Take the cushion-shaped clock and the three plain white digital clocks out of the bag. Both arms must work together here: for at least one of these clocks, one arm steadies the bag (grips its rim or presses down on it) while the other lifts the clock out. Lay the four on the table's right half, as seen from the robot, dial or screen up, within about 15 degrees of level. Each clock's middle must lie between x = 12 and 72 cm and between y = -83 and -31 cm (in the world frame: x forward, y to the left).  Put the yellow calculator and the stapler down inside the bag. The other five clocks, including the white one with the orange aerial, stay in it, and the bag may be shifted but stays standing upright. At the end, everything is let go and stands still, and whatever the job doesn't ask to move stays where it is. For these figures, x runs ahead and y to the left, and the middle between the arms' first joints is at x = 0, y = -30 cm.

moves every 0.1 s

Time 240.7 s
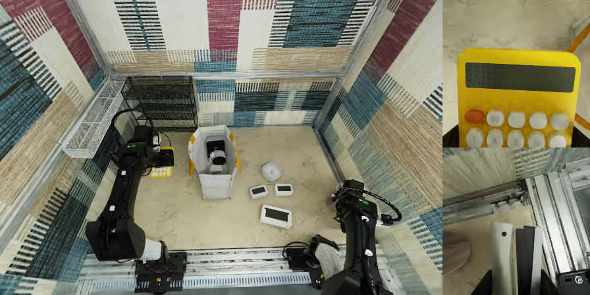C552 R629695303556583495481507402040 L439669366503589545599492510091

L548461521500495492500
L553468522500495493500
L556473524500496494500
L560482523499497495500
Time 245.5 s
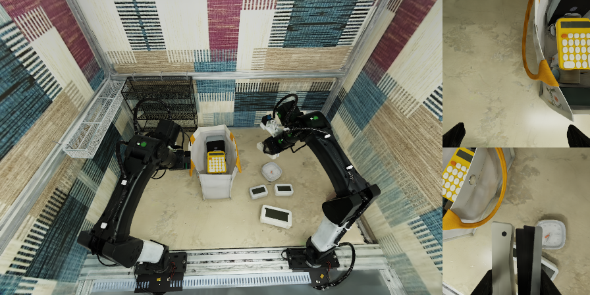C552 R550655369471590533585507553040 L457652349498591541600499506092

R488501502500496505500 L497510502497501501500
R490502502500497504500 L497509502
R492502501499497503500 L497509501
R496503500 L498508501
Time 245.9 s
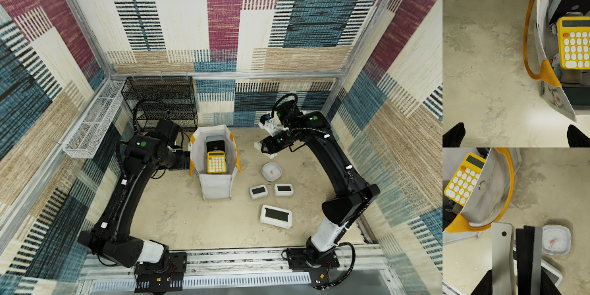C552 R547655370467589533583511555040 L456653349498592540600499506092

R498503500 L500507501
L500504501
L500502502
L500502501
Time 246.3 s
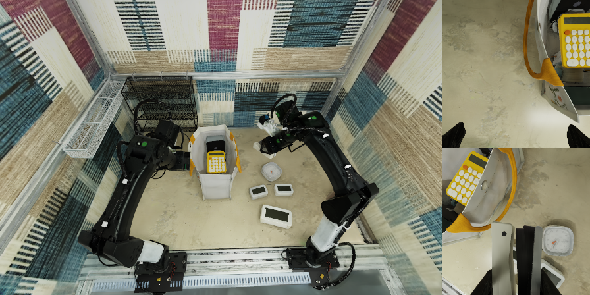C552 R547655370466589532582512556040 L456654349498592539600500505092

L500502501
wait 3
R496501501
R492500502501500500500
R477499506502499501500
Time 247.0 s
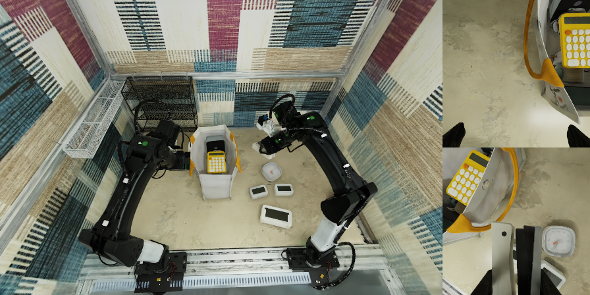C552 R546656370466589531582512556040 L456654350498592539600500505092

R466495510504499503500
R448491516507500505500
R438489520509501507500
R430491522510503508500
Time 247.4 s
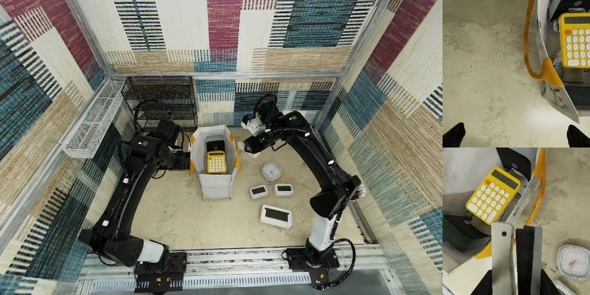C552 R530656372461587531578513561040 L456654350498592539600500505092

R427493524510504509500
R429504525509506508500
R431512527508508507500
R443526526505509504500
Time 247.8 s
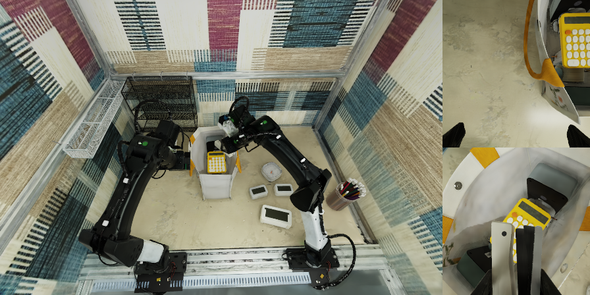C552 R505660376455582535576515564040 L456654350498592539600500505092

R452534526503510501500
R472538521500509498500
R485537517499508496500
R497533512497507494500
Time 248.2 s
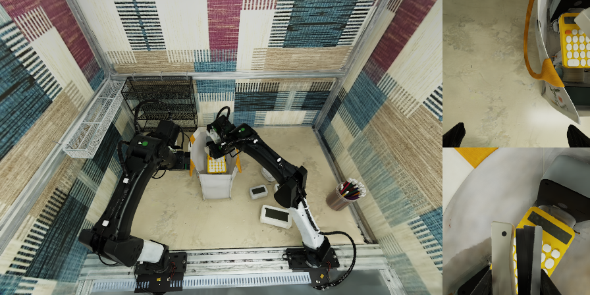C552 R492677380460585533579514560040 L456654350498592539600500505092

R500531510497505494500
R501527507498504495500
R504524503497504495500
R504519503499504496500
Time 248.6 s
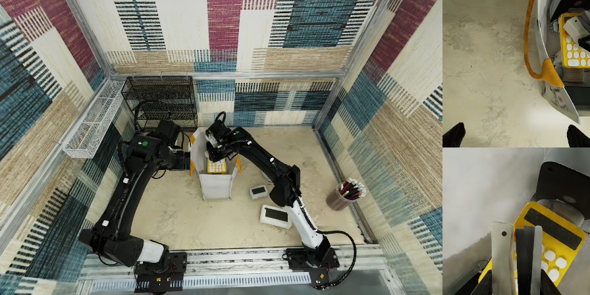C552 R492686381464588530580513558040 L456654350498592539600500505092

R503517504500503497500
R503517504501503498500
R502512505502503499500
R502501506503503500518
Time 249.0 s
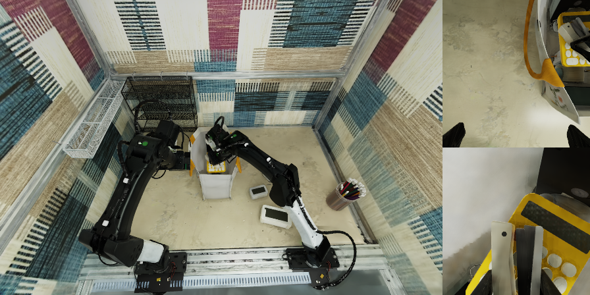C552 R491693382466589529581513557043 L456654350498592539600500505092

R504495503503503500518
R505494501502503499511
R506493501502503499500
R505488502503503500500
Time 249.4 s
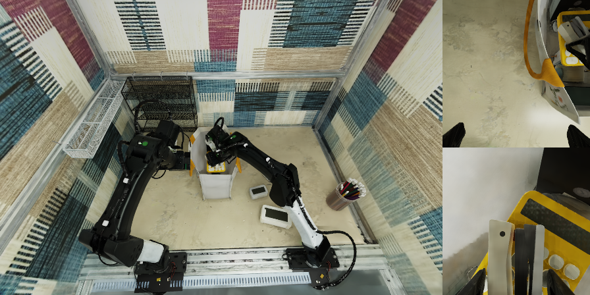C552 R491694382466590529581512557057 L456654350498592539600500505092

R505488502503503500500
R504486502502502500500
R503483501
R502479500
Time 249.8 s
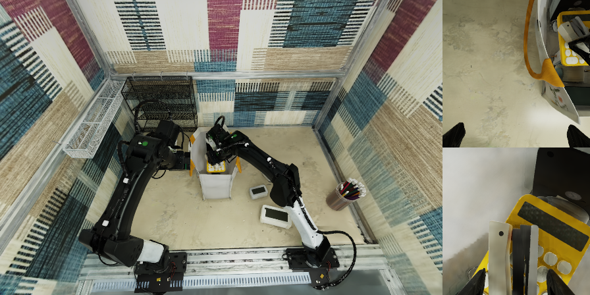C552 R492691383466589531582512556057 L456654350498592539600500505092

R503477499501501500500
R503476498502501501500
R504480497501501501500
R505472495503500503500
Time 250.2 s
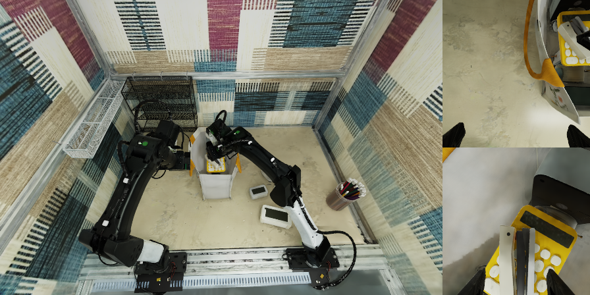C552 R491684383464586535582512556057 L456654350498592539600500505092

R504455496507500506500
R514442495509498507500
R523438493509496505500
R543447490505495501500
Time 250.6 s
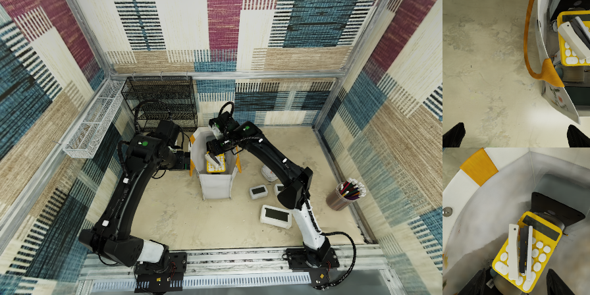C552 R495666381457580542580513558057 L456654350498592539600500505092

R558459488502493496500
R574475486496495493500
R579485483492496492500
R577494479489497492500
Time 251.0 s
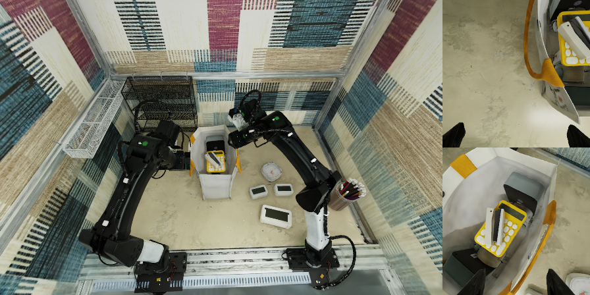C552 R518653380460581543581509558057 L456654350498592539600500505092

R573500476488498493500
R562504476488498494500
R552505477489498495500
R534504481491497497500
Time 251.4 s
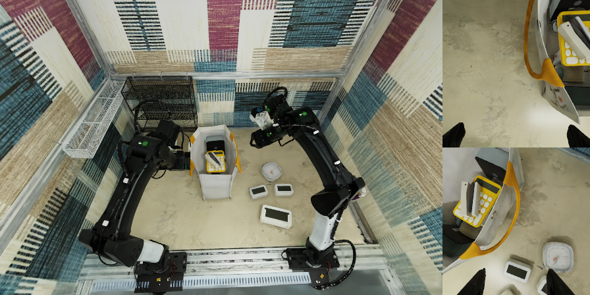C552 R539650376466586539584508554057 L456654350498592539600500505092

R522506484492497498500
R510507488494497499500
R504507490495497500500
R501506492495497500500
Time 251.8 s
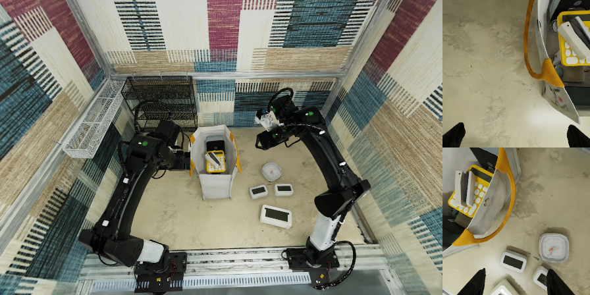C552 R543651374468587536584508554057 L456654350498592539600500505092

R501504494496497501500
R501503495496497501500
R500503496497498501500
R500503496497498500500
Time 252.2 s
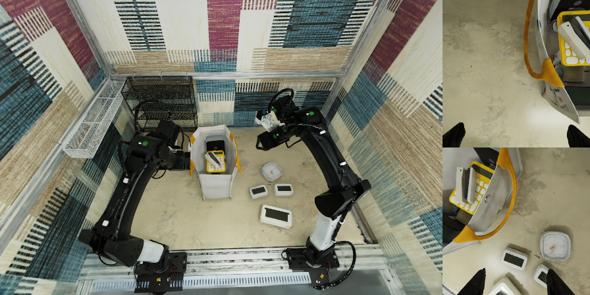C552 R544651373467588534583510555057 L456654350498592539600500505092

R499502497
R499502499
hold
R499501502
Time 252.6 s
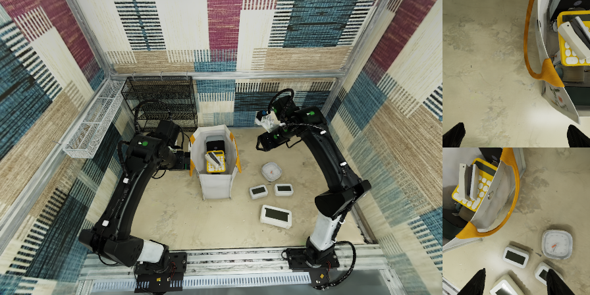C552 R544651371466588533582511556057 L456654350498592539600500505092

R499502503
R500503502
R500503502
R500504502
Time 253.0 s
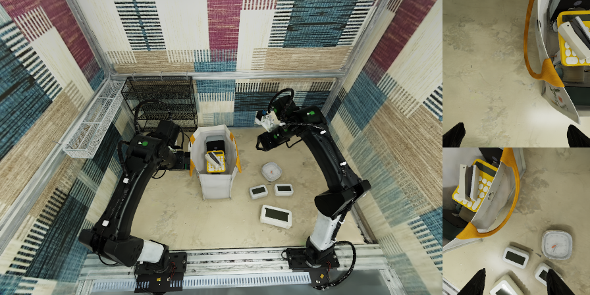C552 R544651372466588533582511556057 L456654350498592539600500505092

R500503502
R500503501
hold
hold
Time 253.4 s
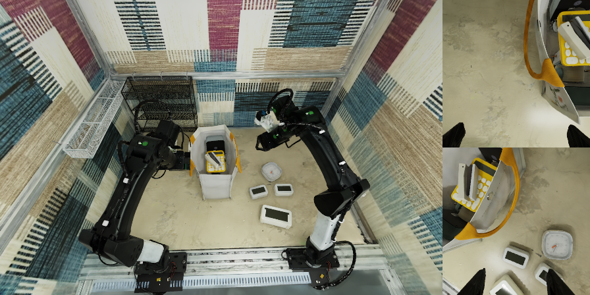C552 R543652372466589532582511556057 L456654350498592539600500505092

hold
hold
hold
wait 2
R500498501
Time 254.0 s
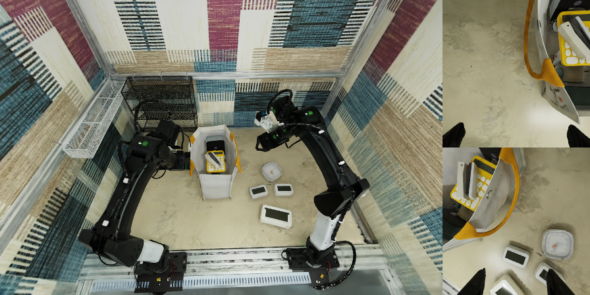C552 R543653372467589531582511556057 L456654350498592539600500505092

R500497501
R500497501
R500498501
R500498501
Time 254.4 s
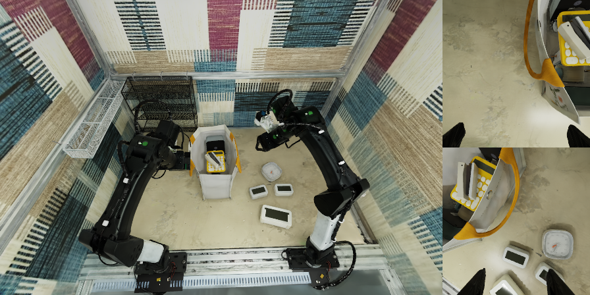C552 R543652372466589532582511556057 L456654350498592539600500505092

R500498501
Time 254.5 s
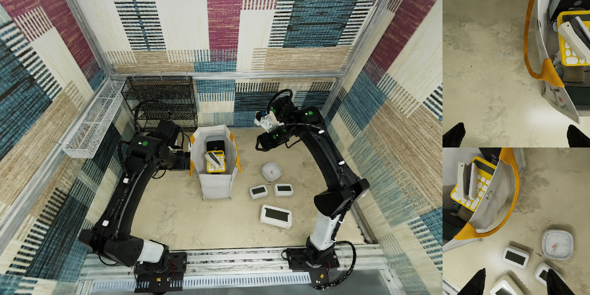C552 R543652372466589532582511556057 L456654350498592539600500505092

done
